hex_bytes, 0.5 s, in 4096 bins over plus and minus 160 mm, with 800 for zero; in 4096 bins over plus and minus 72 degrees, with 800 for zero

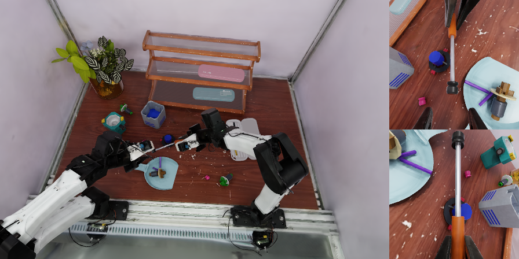R -34 796 416, -80 59 14, -31 -60 74, 12. L -176 762 341, 57 67 48, 40 28 -87, 35. Camera 883, 2 86 51, 100 -2 0

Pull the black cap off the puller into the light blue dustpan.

800800800800800800FFF8207E298F82581E7F0A28
